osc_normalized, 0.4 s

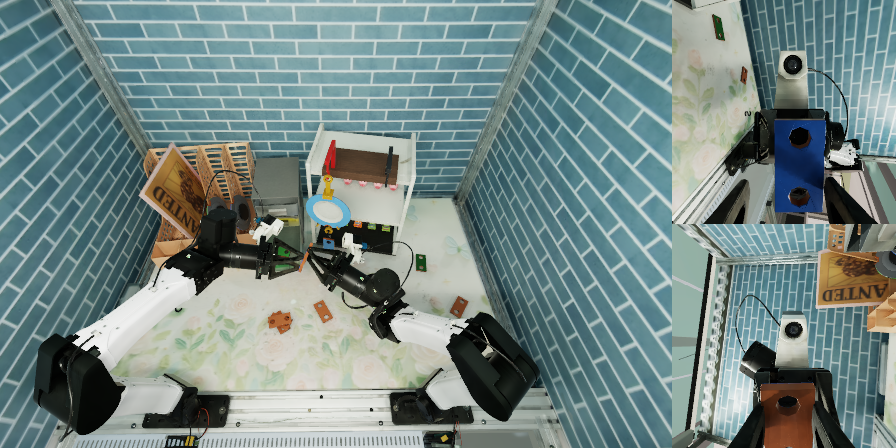R 275 -12 292, 47 84 26, 12 23 -97, 34. L 258 24 290, 2 -97 -24, -9 -24 97, 54. Camera -128 -60 894, 64 -1 -77, -1 -100 1

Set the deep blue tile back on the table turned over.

[0.000, 0.005, -0.001, -0.001, 0.001, 0.000, 0.39, -0.007, -0.003, 0.000, -0.002, 0.002, 0.000, -0.16]
